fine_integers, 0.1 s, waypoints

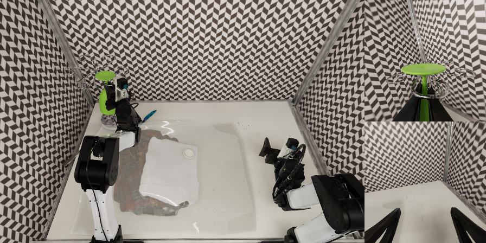R 367 -323 149, 98 -19 -5, -19 -98 -7, 96. L 535 365 311, 73 61 33, 68 -69 -23, 9. Camera -109 67 878, 63 0 -78, 0 -100 0
36706,-32270,14868,22054,-2874,21064,9580,53508,36456,31076,-14514,-3316,-18624,924

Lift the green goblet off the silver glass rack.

36706,-32271,14866,22055,-2876,21064,9580,55784,35709,29772,-14584,-3211,-18511,0
